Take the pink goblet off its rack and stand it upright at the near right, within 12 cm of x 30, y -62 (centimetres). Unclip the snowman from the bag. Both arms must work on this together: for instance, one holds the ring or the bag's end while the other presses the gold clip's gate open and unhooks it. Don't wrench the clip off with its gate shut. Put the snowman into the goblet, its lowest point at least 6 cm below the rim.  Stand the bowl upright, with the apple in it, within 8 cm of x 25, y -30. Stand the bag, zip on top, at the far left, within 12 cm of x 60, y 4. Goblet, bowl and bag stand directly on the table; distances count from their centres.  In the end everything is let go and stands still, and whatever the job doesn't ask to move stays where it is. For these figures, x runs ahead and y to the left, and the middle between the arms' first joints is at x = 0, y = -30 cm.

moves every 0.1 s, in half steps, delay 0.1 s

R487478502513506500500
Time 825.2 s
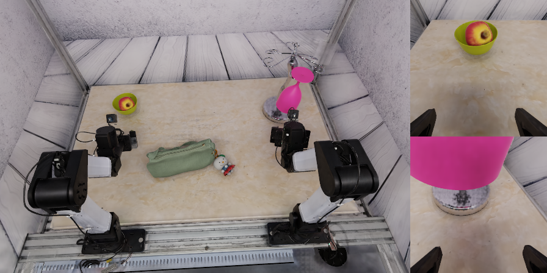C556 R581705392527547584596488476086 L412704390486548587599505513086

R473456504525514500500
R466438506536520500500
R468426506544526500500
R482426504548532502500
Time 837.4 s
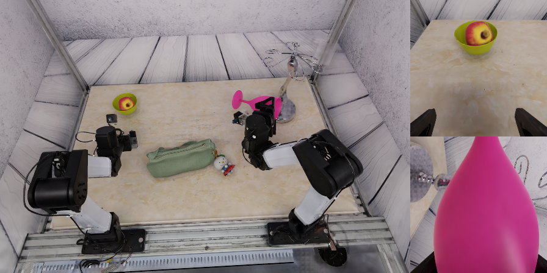C556 R560675395553506585473407523079 L412704390486548587599505513086

R536462493455520466490
R548476478453522469490
R558490467451524469490
R563498456453526469490
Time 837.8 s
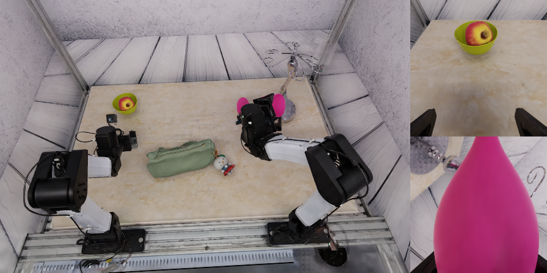C556 R562672395559515579458422546079 L412704390486548587599505513086

R565496450455526470490
R569490445460528469490
R571484442462528468490
R575482435463528466490
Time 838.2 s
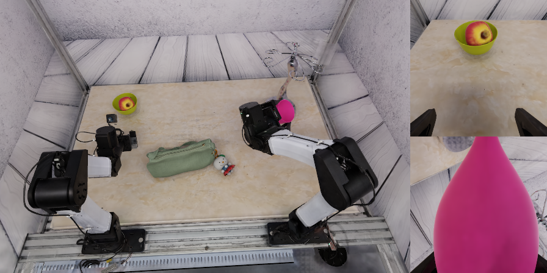C556 R570675388571523567453445569079 L412704390486548587599505513086

R574478430465528465490
R575478428467528461490
R575480428469526460490
R567490434469524460490
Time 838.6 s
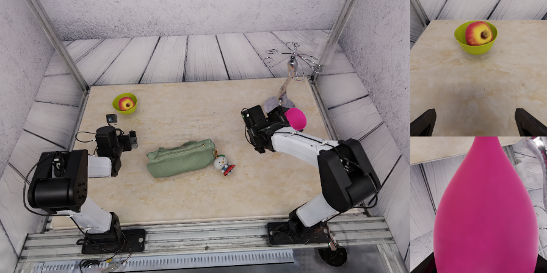C556 R579676380581523555453468582079 L412704390486548587599505513086

R558498442472520463490
R547506448474514466490
R539512458477512469490
R533510465480510472490
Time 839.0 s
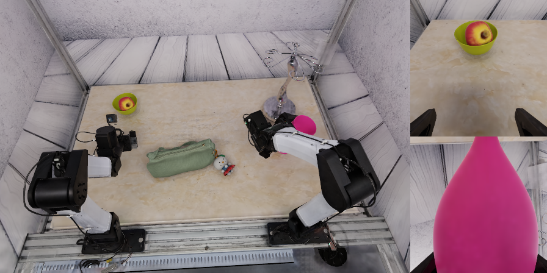C556 R584678374586519548455482588079 L412704390486548587599505513086

R528504474483508475490
R525500475487506477490
R525498477488506479490
R524494481488506479490
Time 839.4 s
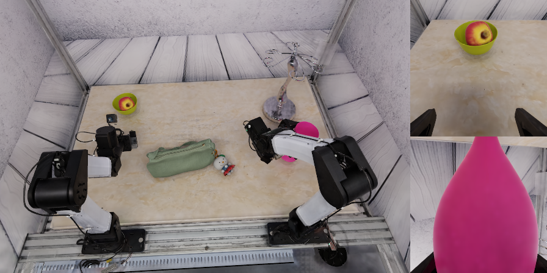C556 R587682370588517545456491589079 L412704390486548587599505513086

R523494482488506479490
R520494484488506479490
R517492487489506482490
R516488491492506485490
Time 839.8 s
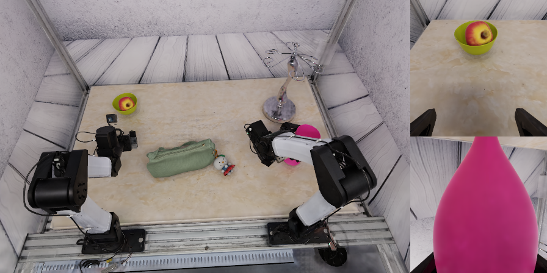C556 R588684369589515544456496590079 L412704390486548587599505513086

R514482490494504485490
R513478492496504486490
R513478492498504489490
R511482493497504490490
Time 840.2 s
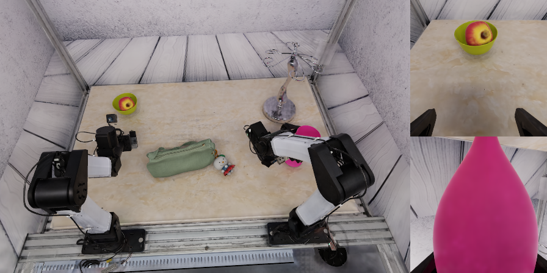C556 R589684369589514543457498590079 L412704390486548587599505513086

R508486494496502492490
R503488499
R500492500
R499494502
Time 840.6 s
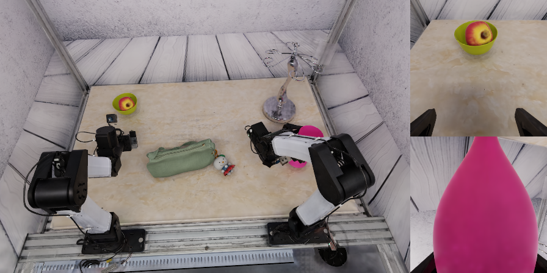C556 R590683368590511541458502591079 L412704390486548587599505513086

hold
hold
hold
hold
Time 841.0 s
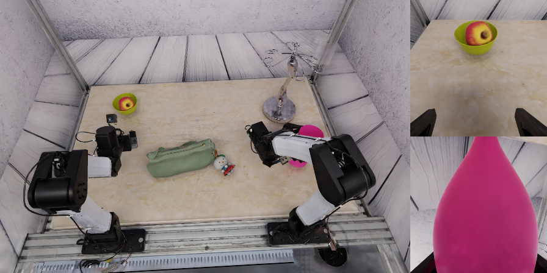C556 R590682368590510541458502591079 L412704390486548587599505513086

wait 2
R500512500
R500524500
R500534500
R501546498
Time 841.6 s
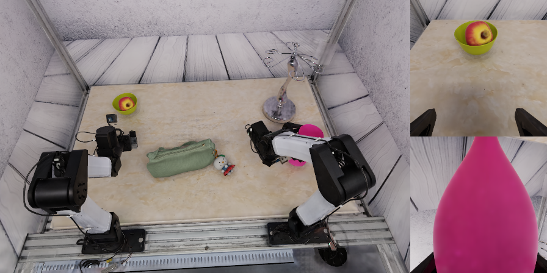C556 R590682368590510542458500591079 L412704390486548587599505513086

R501546496
R501540496
R502528494
R502524494
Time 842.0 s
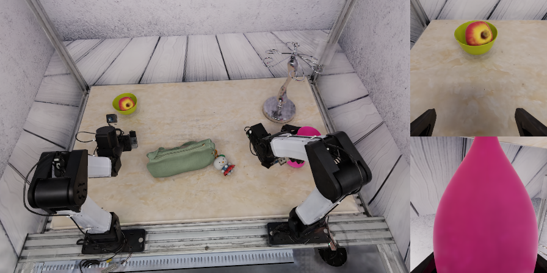C556 R589686369590510542458499591079 L412704390486548587599505513086

R503522492494500498514
R503522492494500498507
R503522492494500498507
R503522492494500498500
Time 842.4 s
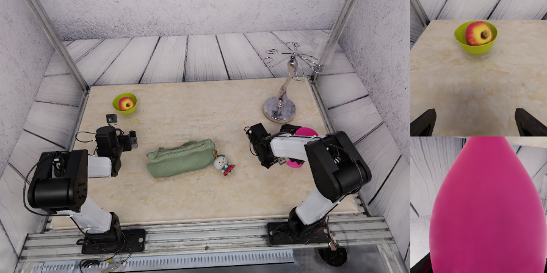C556 R589686369590510542458499591085 L412704390486548587599505513086

R503518492
R501512496
R493498496499496502500
R485488493499492502500
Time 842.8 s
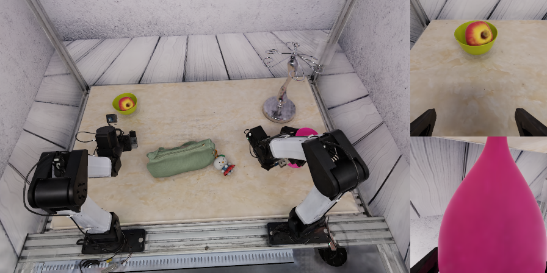C556 R590688368590510541458502591085 L412704390486548587599505513086

R463472485500480500500
R441458476499468502500
R444460477499470502500
R455466478498472499500
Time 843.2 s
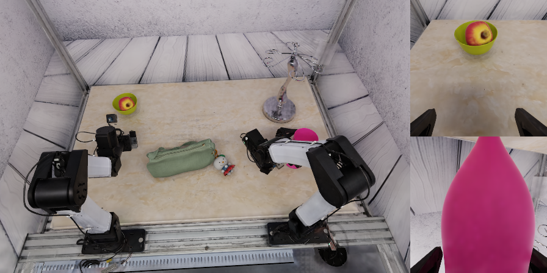C556 R584684366586510551449500586085 L412704390486548587599505513086

R463476477496476499500
R457476477494472498500
R451470481496472499500
R467494487486484510500
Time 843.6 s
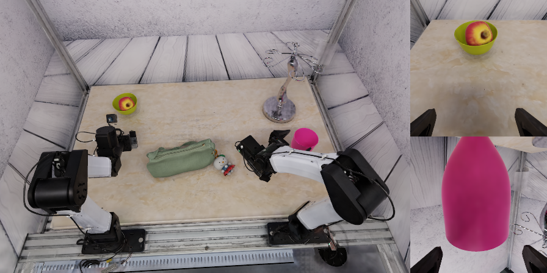C556 R577680363578510562437498578085 L412704390486548587599505513086

R481516494476496521500
R488532498469504534500
R486542497466508543500
R485550493463508547500
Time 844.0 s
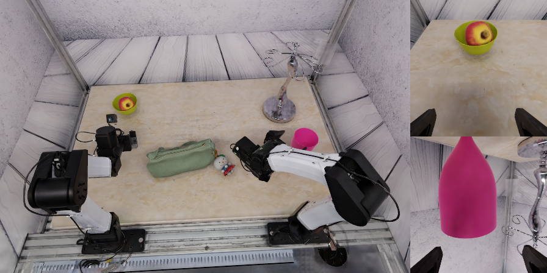C556 R573681363574521564434499576085 L412704390486548587599505513086

R482554492461510548500
R475554487460510550500
R468554487460508550500
R463552483459508552500
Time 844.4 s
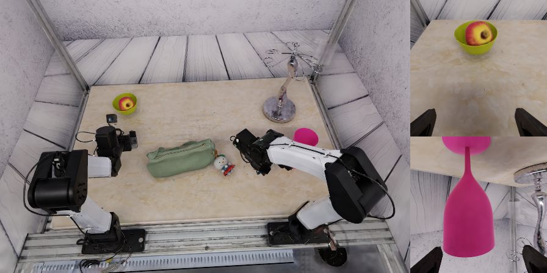C556 R572687363570545555439498579085 L412704390486548587599505513086

R460550480459508552500
R455546478459508552500
R449544476459508552500
R445540475461508552500
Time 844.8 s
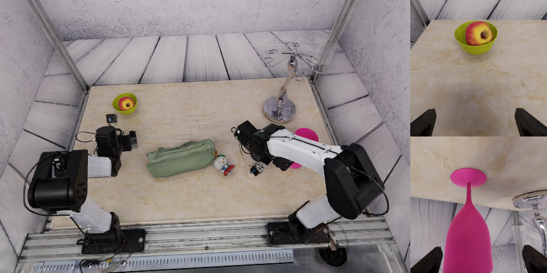C556 R567693362561567543443498582085 L412704390486548587599505513086

R441538474460508554500
R443532474466506550500 L503470503
R444526477469506547500 L504440506
R446520478471504543500 L508410509501500503500
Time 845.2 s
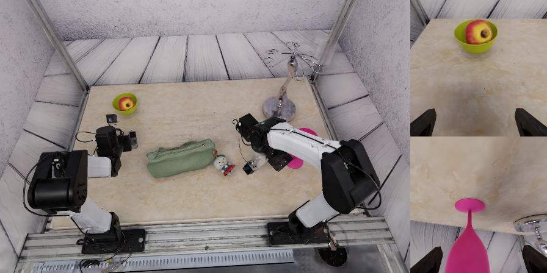C556 R562698360547583529448499585085 L412704390486549586599506513086

R458512481476502534500 L507422511
R457508483478502533500 L513436500497502503500
R453508482478502535500 L517450489488500504500
R449508483477504537500 L522432486489502507500
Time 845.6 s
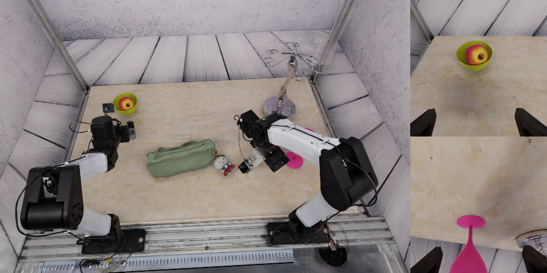C556 R557701358535591520451500587085 L413690392487546588599506512086

R456504485481502532500 L515438492494500506500
R455502485480502533500 L527450490487500513500
R450500485479502537500 L541466484476502519500
R445500488478502539500 L554460483473506523500
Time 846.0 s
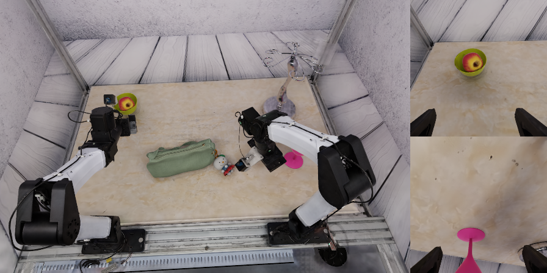C556 R554703357525596513453500588085 L419680391488548587599509509086

R441498486478502541500 L557454481478506526500
R441496486478502541500 L556462479481504530500
R439494486477502543500 L561472474482504534500
R449492487481500536500 L536482481486500529500
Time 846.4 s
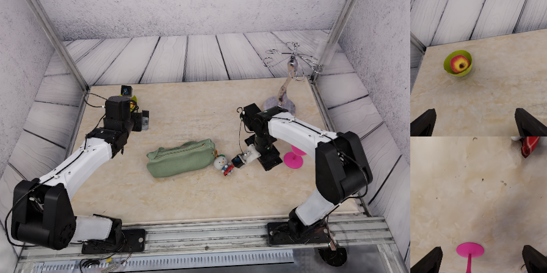C556 R548704357510599504457501590085 L434672390489554584598521499086

R449490489481500536492 L532486481490500530500
R446488490481500538492 L537488479491500533500
R441488493480502542495 L556482477492504537500
R437486491478502545491 L569478477493508540500
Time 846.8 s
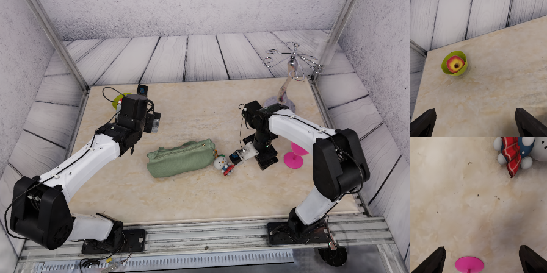C556 R544704357500600498459501591078 L442670387487555582595532494086

R436484491478504547491 L563480477497506541500
R437482493479502548495 L551488475497504541500
R436480495479504548491 L549494472498504542500
R436478497479504548491 L552496471500504542500
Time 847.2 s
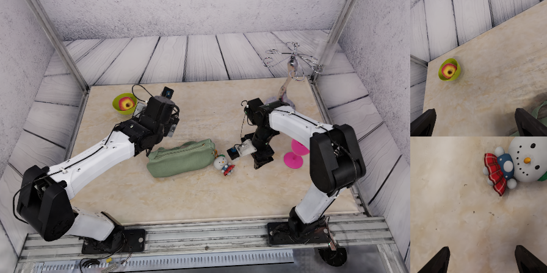C556 R539705357484598490462503592067 L456667383485554583587546485086

R437476500479504548495 L549496472503504541500
R440476503481504549491 L551498469505504540500
R441474505481506549491 L548500464508504539500
R441472505481506549500 L551500460510504539500
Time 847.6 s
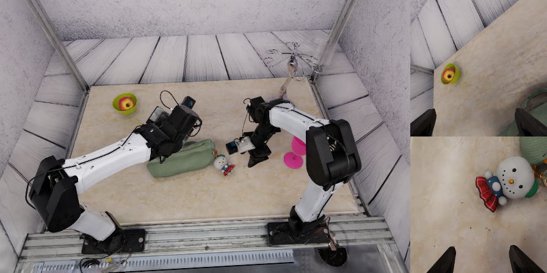C556 R534705357469594483466506594054 L468669378483551584577561479086

R441470512483506549491 L552502459514506539500
R442468514483506551492 L551500456517506537500
R444468515483508549500 L549498455518506536500
R447468518485508552491 L547504455519506536500
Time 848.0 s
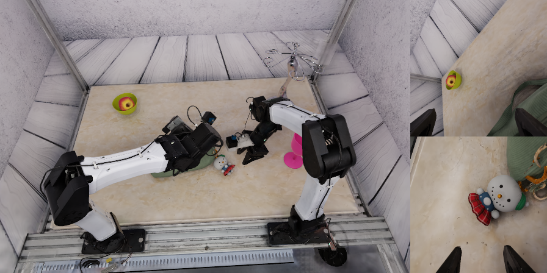C556 R530705359455586477469509595044 L480671370483544588564573476086

R447466518485510552491 L547508455519506536500
R451464521485510550495 L542508457521504532500
R454462524487510551491 L545512460521504530500
R457460526487512551491 L550516466525504527500
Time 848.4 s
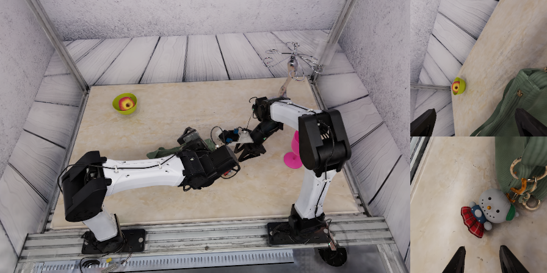C556 R526705361441576473473513595033 L491675362484536592549584476086

R461462527488512549495 L550518471523504525500
R465462522492508544500 L536510481520502517500
R468462521495508540491 L530506487520502511500
R470462519495508539491 L527502490519500506500
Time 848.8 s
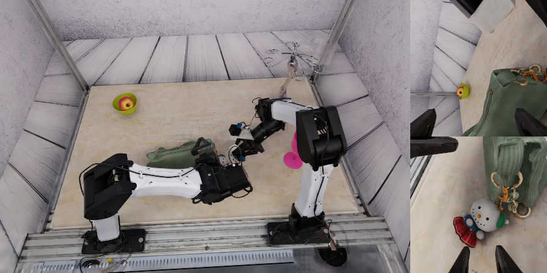C556 R524705364430566472477516596025 L499681356486528595537590478086

R472464520496508537495 L528508493516500508500
R475466519495506532500 L524514491513500511500
R475466517496506530500 L522508493514500509500
R478464516497504528500 L516500495513500506500
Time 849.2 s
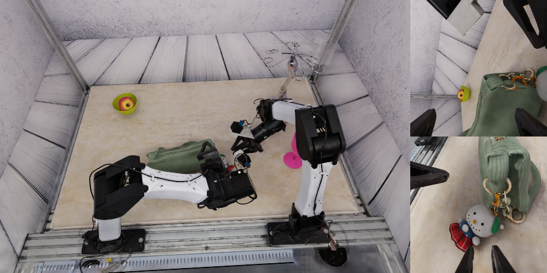C556 R523704366424560473479516596018 L503684355487524596534592482086

R480466514497506527500 L514498496513500505500
R480468514497504527500 L514498496511498506500
R481468513498504525500 L512502496510498508500
R481470513498504525500 L512506496509498510500
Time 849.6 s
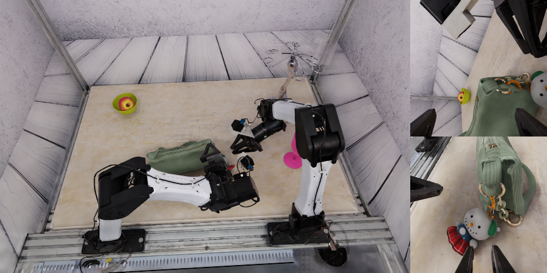C556 R522704367422556474479517596018 L506685354489521597534592484086

R483468513499504523500 L506502496510498508500
R483468511499504523500 L503496499509498505500
R483468511499504521500 L500492500509498505500
R484470509500504519500 L498494499509498505500
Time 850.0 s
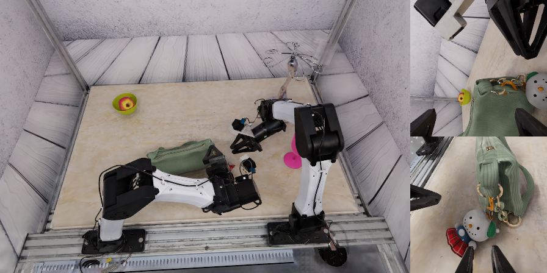C556 R522704367420554474480517596018 L507686353489520597533593484086

R484470509500502519500 L496494499508496507500
R485472508501502517500 L494496498506496506500
R487478506499502515500 L494498500506498506500
R494486500497502509500
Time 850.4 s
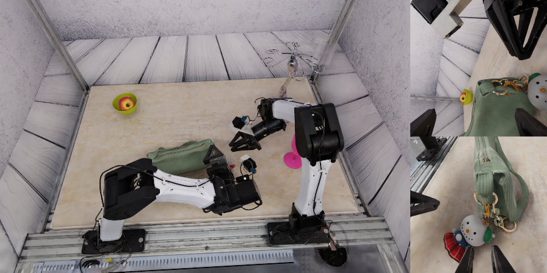C556 R521701368417550475480515597018 L507686353488518598532594486086

R496492499498500506500
R499496497
hold
hold
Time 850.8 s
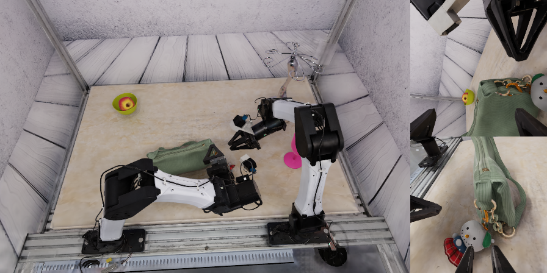C556 R520700369415547475480515597018 L507685353488516598531594489086

hold
hold
hold
hold
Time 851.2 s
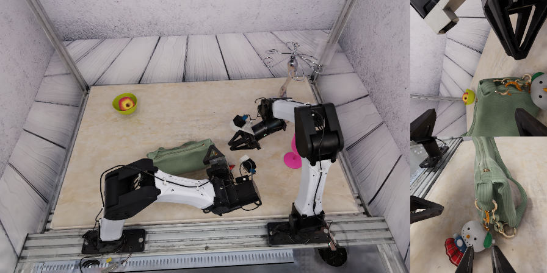C556 R520699368415547475480515597018 L507686353488516598531595488086

R477520500
R451536500501502498500
R445542500
R439542492
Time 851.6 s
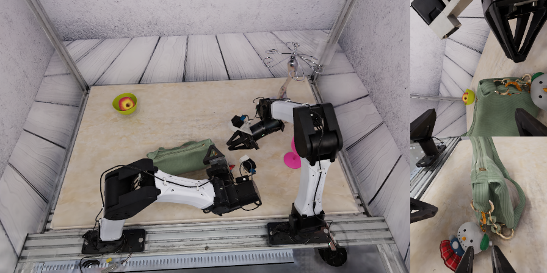C556 R517702369415547475480514597018 L507686353488516598531595488086

R444536496
R456528498
R465522499
R478514501
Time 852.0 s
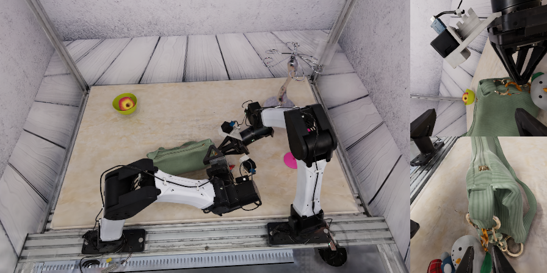C556 R509707367416548475480515597018 L507686353488516598531595488086

R487510502
R490508499
R491508495
R492508493
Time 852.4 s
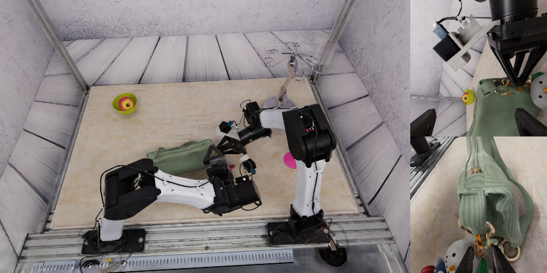C556 R508707368415548477481514597018 L507686353488516598531595488086

R494506492
R497504495
hold
hold
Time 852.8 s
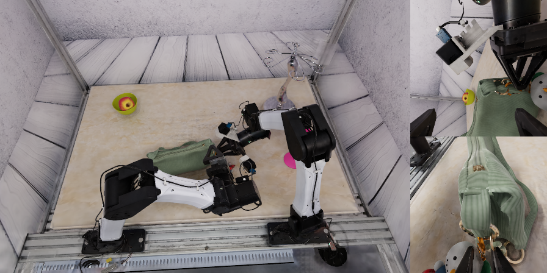C556 R508708367415548476481515597018 L507686353488516598531595488086

hold
hold
hold
R500500500500500500482
R500498500500500500482
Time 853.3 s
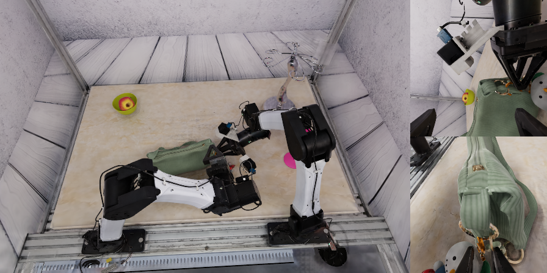C556 R508708367415548477481515597011 L507686353488516598531594488086

R500498500500500500495
hold
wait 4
R507496504503500510497 L496510518
R515492511506500519498 L492520535
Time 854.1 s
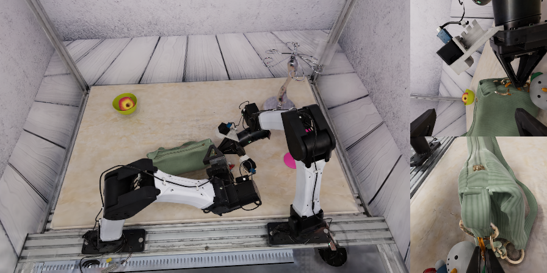C556 R508708367415548477481515597003 L507686353488516598531594488086

R515492511507500517498 L495516532
R518492515508500520498 L501510540
R518492515510500520498 L508504539
R518492515510498520498 L504510539
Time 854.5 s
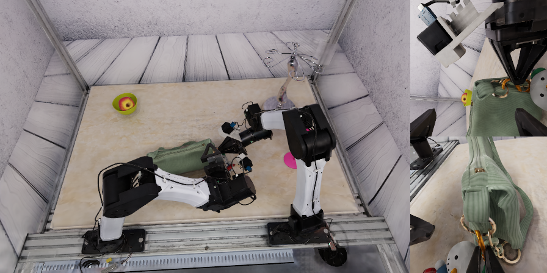C556 R509707368412542477480511597003 L504689357488517598529595488086

R515494511508498515498 L504508531
R513492511508500515498 L506508527
R511490512508500513498 L507510523
R510488514508500513498 L502516524
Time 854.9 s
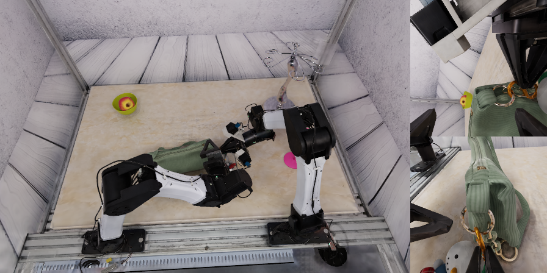C556 R511706369409535477479507597003 L504690362489516598531594488086

R512492515508500513498 L500518525
R512492515506500513498 L502520524
R511490517508502513498 L502524524
R511490517507502511498 L502526520
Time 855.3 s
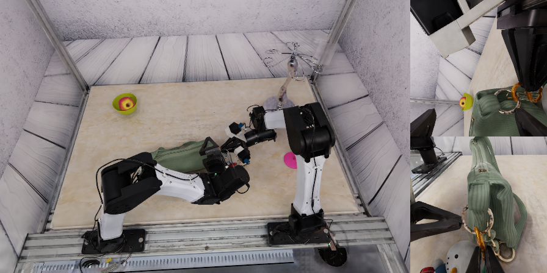C556 R511706369408532478478505597003 L504689364489516598532594488086

R510492514506502506498 L501528517
R509494511504502506498 L500526513
R507496511 L501524511
R507496511 L501524509
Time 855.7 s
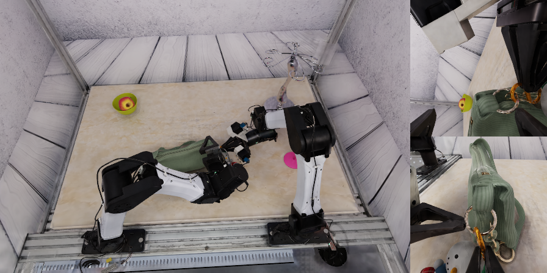C556 R512706370407529478478502597003 L504690365489516598532594488086

R507496511 L501524509
R505496510 L499520508
R502498507 L501508504
hold
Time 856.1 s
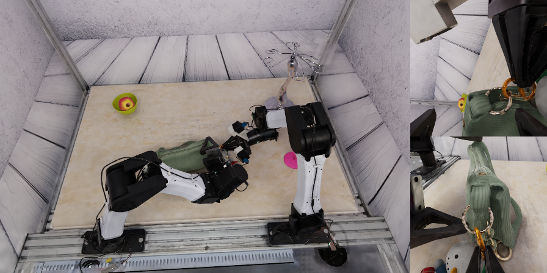C556 R513705371406528479479501598003 L504693366488516598530594488086

hold
hold
hold
L498500506
L496500511
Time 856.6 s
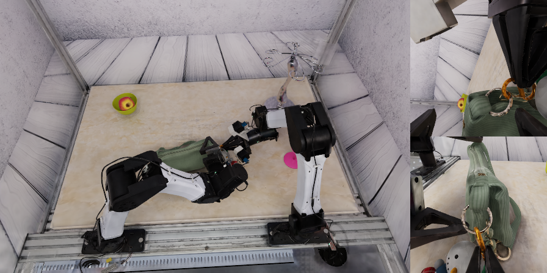C556 R513705371406528479479501598003 L504693366489516598531594488086

L492502516
L491502514
L493502515
L495500513
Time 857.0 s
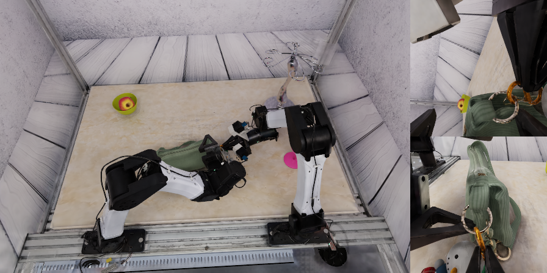C556 R513705371406528479479501598003 L503692368488516598531594488086

L495500515
L496502511
L498504506
L497504501
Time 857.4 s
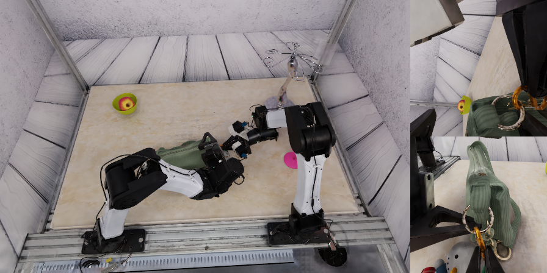C556 R513705371406528479479501598003 L503692370489516598531594488086

L497504501
L497504501
L497504501
L497504501
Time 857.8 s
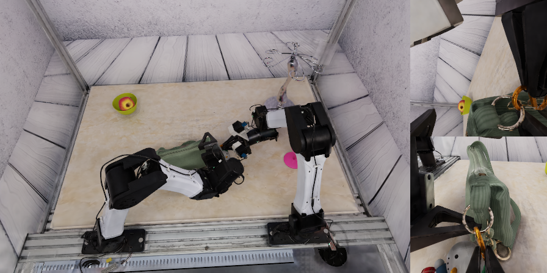C556 R513705371406528479479500598003 L503692370489516598531594488086

L497504501
hold
hold
hold
